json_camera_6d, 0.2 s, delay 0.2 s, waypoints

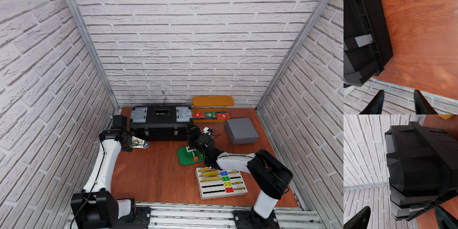R 100 98 873, -41 -53 74, 13 78 62, 89. L -223 155 800, 1 29 96, -16 95 -28, 41. Camera 894, -2 -65 -76
{"right": {"position": [0.100, 0.098, 0.873], "rotation": [0.901, -0.350, 0.256, 0.126, 0.775, 0.619], "gripper": 0.089}, "left": {"position": [-0.223, 0.155, 0.800], "rotation": [0.987, 0.150, -0.058, -0.160, 0.946, -0.281], "gripper": 0.041}}

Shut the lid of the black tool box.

{"right": {"position": [0.100, 0.113, 0.861], "rotation": [0.905, -0.332, 0.267, 0.113, 0.791, 0.602], "gripper": 0.089}, "left": {"position": [-0.223, 0.155, 0.800], "rotation": [0.987, 0.150, -0.065, -0.162, 0.945, -0.284], "gripper": 0.042}}
